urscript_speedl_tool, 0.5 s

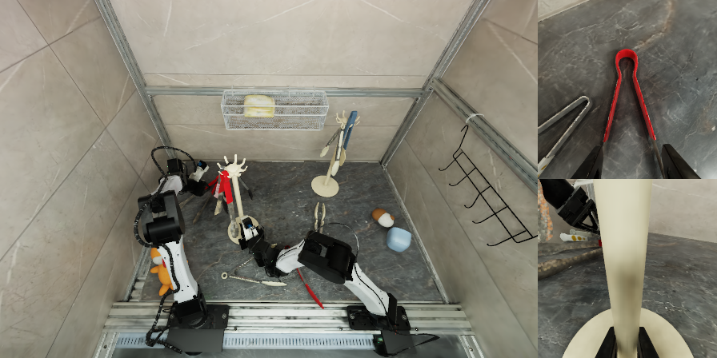R -101 825 439, -48 16 86, 87 0 49, 17. L -303 818 638, 33 78 54, 86 -2 -50, 49. Camera 885, 1 77 64, 100 -1 0

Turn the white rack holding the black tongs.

speedl(in_tool([0.001, 0.000, 0.000, -0.09, 0.00, 0.00]), a=5) # right
rq_move(255) # right
speedl(in_tool([0.000, 0.000, 0.000, 0.00, 0.00, 0.00]), a=5) # left
rq_move(120) # left
